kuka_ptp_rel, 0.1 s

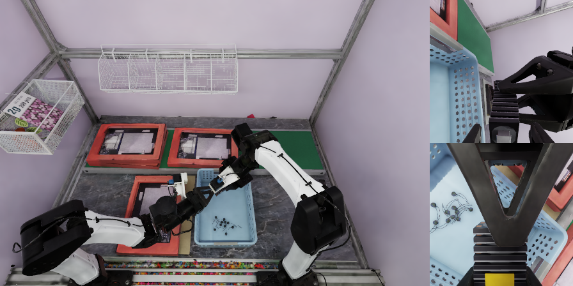R joints 24 97 86 -72 -27 -107, 278 -100 171, -8 46 -88, 76 60 25, 36. L joints -59 91 29 56 -10 -74, 246 -53 172, 64 -76 -10, -13 -24 96, 45. Camera -108 -61 873, 63 0 -78, 0 -100 1

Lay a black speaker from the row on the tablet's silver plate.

R: GRIP(25.5)
L: GRIP(45.5)
